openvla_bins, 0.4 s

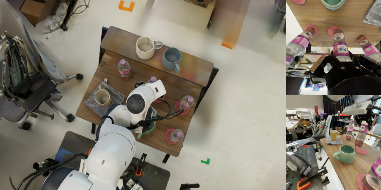R 51 -43 1113, 23 -22 95, -92 -36 14, 59. Camera 1264, 0 -24 -97

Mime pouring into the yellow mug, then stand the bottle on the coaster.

143 129 139 145 130 131 57
